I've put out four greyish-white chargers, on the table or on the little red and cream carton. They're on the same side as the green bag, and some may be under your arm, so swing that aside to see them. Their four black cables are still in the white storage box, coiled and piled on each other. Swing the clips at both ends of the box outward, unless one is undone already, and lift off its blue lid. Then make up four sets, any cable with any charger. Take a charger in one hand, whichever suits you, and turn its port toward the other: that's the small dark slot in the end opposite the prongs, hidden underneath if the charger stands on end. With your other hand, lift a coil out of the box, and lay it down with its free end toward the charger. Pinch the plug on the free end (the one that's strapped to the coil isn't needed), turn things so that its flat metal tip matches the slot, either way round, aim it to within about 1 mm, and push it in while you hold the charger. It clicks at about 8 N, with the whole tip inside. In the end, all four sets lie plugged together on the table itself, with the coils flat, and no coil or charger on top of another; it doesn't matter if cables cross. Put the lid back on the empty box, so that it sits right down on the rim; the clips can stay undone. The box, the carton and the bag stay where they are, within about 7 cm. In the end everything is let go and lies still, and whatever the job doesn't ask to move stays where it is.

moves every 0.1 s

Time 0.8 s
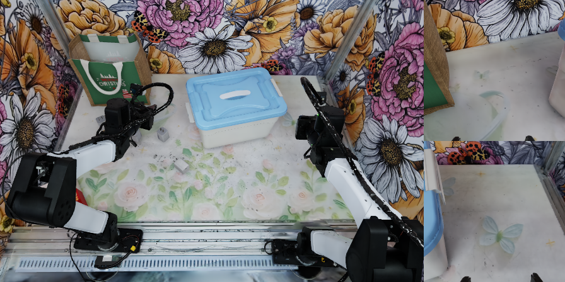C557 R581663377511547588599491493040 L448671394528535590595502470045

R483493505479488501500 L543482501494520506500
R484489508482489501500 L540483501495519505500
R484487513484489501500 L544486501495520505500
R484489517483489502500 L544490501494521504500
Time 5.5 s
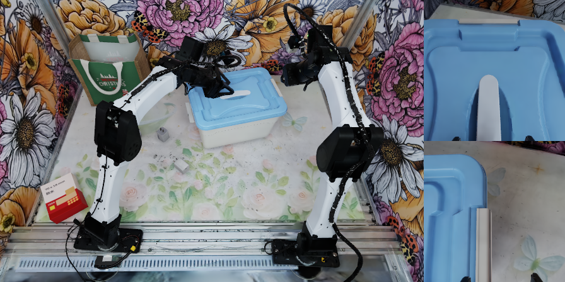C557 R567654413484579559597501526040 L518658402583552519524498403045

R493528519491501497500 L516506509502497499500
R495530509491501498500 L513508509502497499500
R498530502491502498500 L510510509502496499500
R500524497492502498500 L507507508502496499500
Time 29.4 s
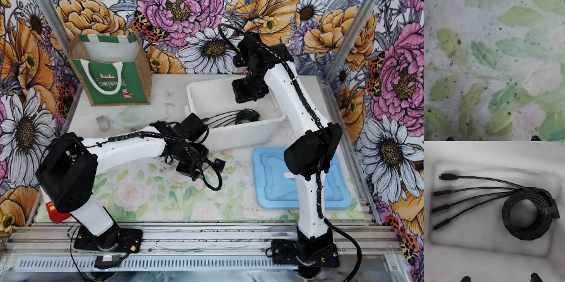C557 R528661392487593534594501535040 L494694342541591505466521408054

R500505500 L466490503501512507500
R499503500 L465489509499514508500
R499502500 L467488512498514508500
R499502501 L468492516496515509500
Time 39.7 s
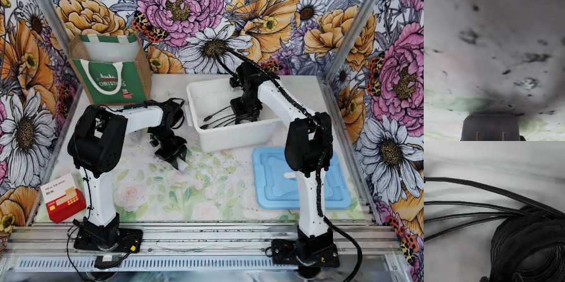C557 R529689401486594531592501540016 L474708352530591472562504578034

R502451496 L498471505
R500458498 L499472506502500497490
R501461495503500501490 L496471506502499497490
R503466490501500500490 L492470506502498497490
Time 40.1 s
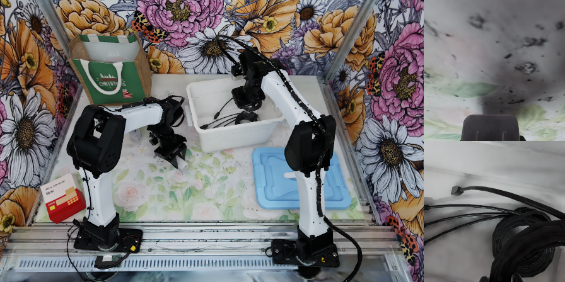C557 R529677401485593533592501540016 L474705352529591471562505578034

R503457490503500501490 L488467508503497497490
R501457495505500502490 L491470509503497497490
R501454493508500503490 L489470509504497497490
R502453488509500503490 L486471509504497497490
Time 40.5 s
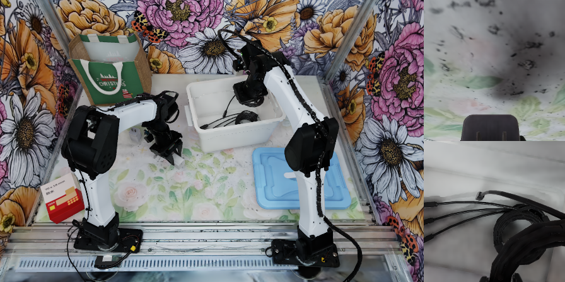C557 R530670400484592535592501540016 L470702354530591473559504580034

R503441486512500504490 L481469509504496498490
R502443488512500504490 L485472508504497498490
R502440487513500505490 L483472509504496498490
R501442487513500505490 L480473510504495498490
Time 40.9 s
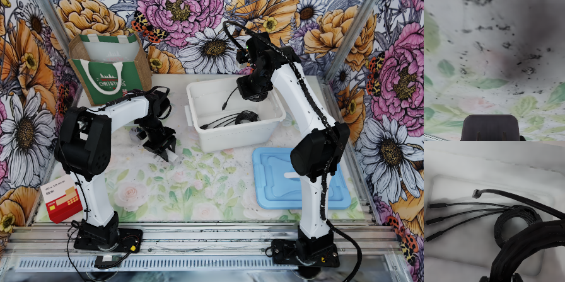C557 R531659397481589541592500540016 L465698356531592475555504583034

R501438486514500505490 L475471512504494498490
R501445488513500505490 L480473510505496498490
R501440488514500505490 L477476511505495498490
R501437487515500506490 L472480511505494498490
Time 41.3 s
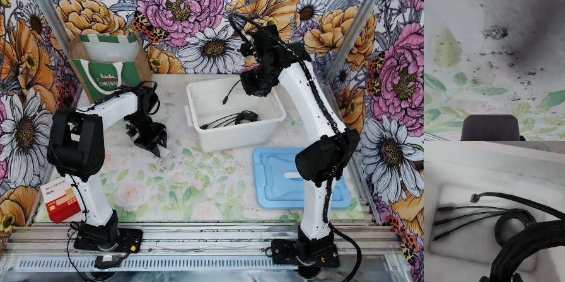C557 R531649395479585548592500540016 L458696359532592479549503587034

R500435487515500506490 L468482512505493498490
R501440487514500505490 L472483511505494499490
R501452489512500504490 L477487508505496499490
R500466490508500503490 L481490506504497499490
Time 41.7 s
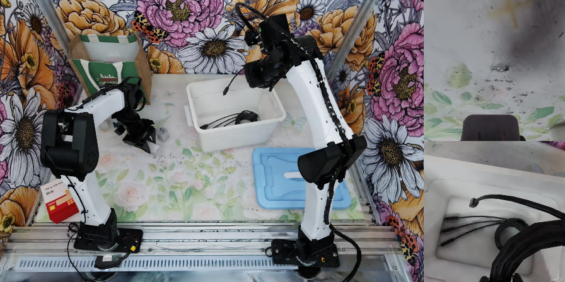C557 R532639394477581554592499540016 L449695362533593484541501591034

R500475491506500503490 L482492505504497499490
R499478493506500503490 L483493505504497499490
R499477494506500503490 L485493505504497499490
R499477494506500503490 L489492505505498499490
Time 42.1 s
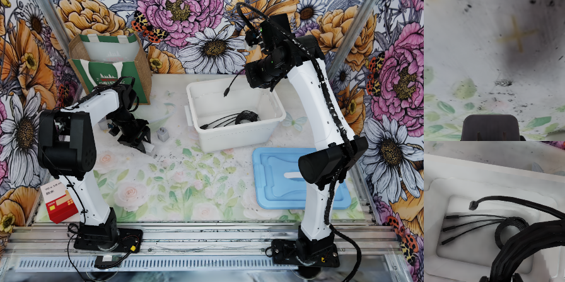C557 R532638393477581554592499540016 L444696363533593485538501593034

R499478495506500502490 L490492505505498498490
R498482497505500502490 L490492505505498498490
R498488499504500502490 L489491506505498498490
R498495501 L491490506505499499490
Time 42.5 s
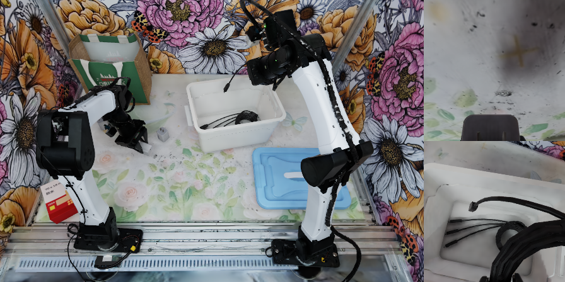C557 R532632391475577558591499541016 L441697364534593487535500594034

R499500502 L494489505504500499490
R499503502 L497489503504500499490
R499505502 L498488503503500498490
R499505501 L498488503503500498490
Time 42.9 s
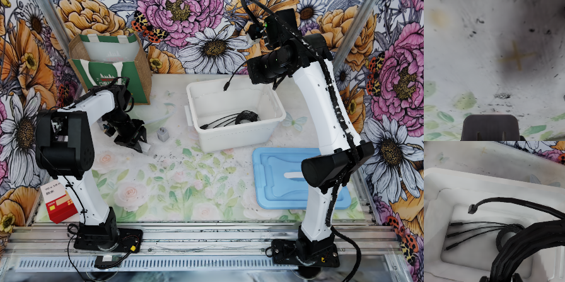C557 R532631392474576559592499540016 L441698364533593488535500594034

R500505501 L498488503503500498490
R500504501 L499489502503500498490
R500502501 L500490502503501498490
L501492502
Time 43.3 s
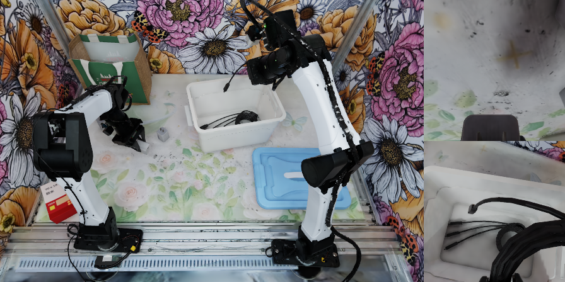C557 R532632392475577559592500540016 L440696364534594490535498594034

L502495502
L502497502
hold
hold
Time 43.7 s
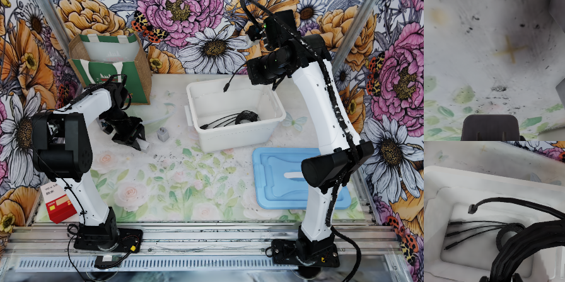C557 R532632392475577559592500540016 L440695365535593490536497593034

hold
hold
hold
R490496490500502502490
R479491480500503505490
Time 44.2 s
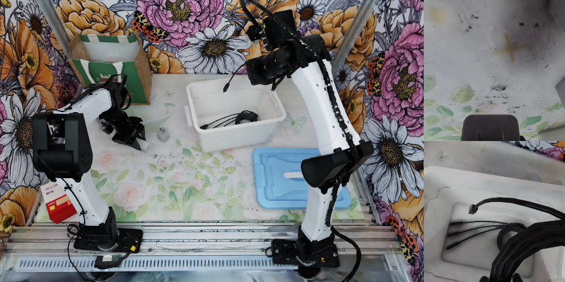C557 R530633391474577558592500540016 L440694365535593490536496593034

R471486471500504507490
R479485476501504506490
R484482476501507507490
R484484475501508507490
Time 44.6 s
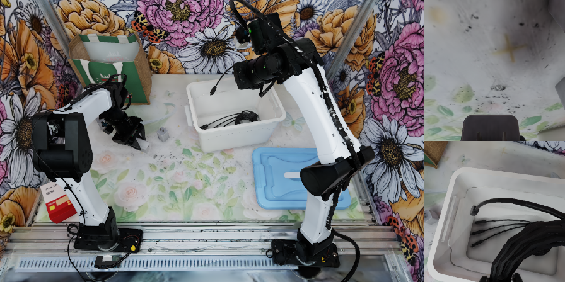C557 R521628383470575559592506539016 L440694365535593490536496593034

R480485472500509508490
R484488477500507506490
R484486477500507507490
R484486477500509507490
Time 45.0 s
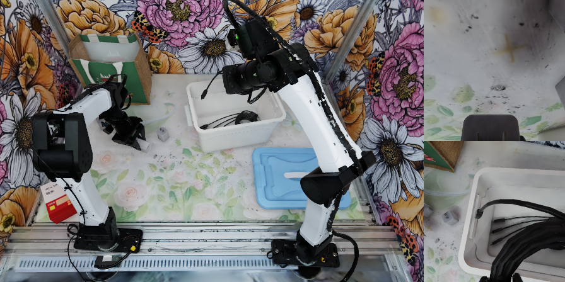C557 R512626376467573560593512535016 L440694365535593490536496593034

R481483472500510508490
R486484476501507506490
R487484476501508507490
R486487476500510508490
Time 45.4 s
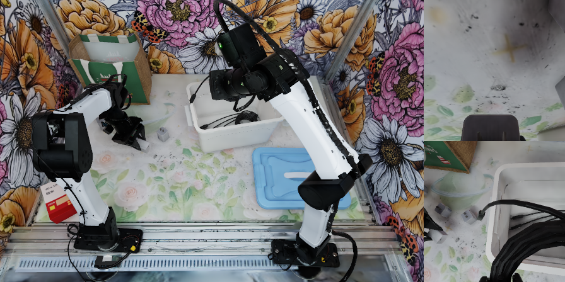C557 R504623368465572560593519532016 L440694365535593490536496593034

R481488474500511509490
R474494472498511510490
R474498475497513512490
R475502480496516513490
